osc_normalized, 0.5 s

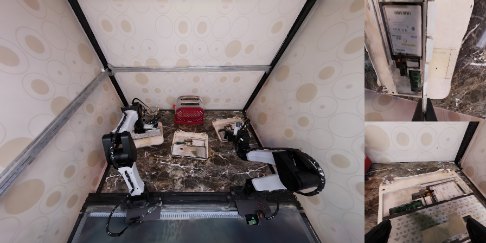R 377 -322 111, 90 -24 -37, -23 -97 9, 95. L 400 352 132, 12 10 -99, -98 -12 -13, 4. Camera -74 93 799, 64 -4 -77, -6 -100 0

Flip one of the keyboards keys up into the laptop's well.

[0.000, 0.000, 0.000, 0.000, 0.000, 0.000, -0.99, 0.088, 0.011, -0.003, -0.002, 0.192, 0.013, 1.00]
